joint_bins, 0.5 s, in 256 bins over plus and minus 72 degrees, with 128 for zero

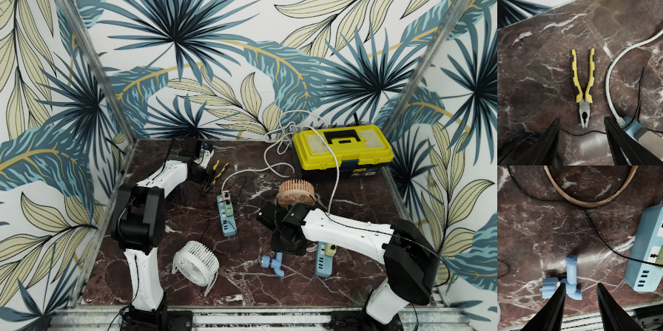R joints 52 97 66 -57 11 63, 206 -82 73, 15 -6 -99, -19 -98 4, 40. L joints -10 115 85 -29 5 11, 485 208 75, 46 -19 -87, -38 -92 0, 59. Camera -109 59 889, 62 -2 -78, -1 -100 2

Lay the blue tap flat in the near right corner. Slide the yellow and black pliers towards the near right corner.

127 137 120 146 128 129 114 126 143 134 137 127 126 173
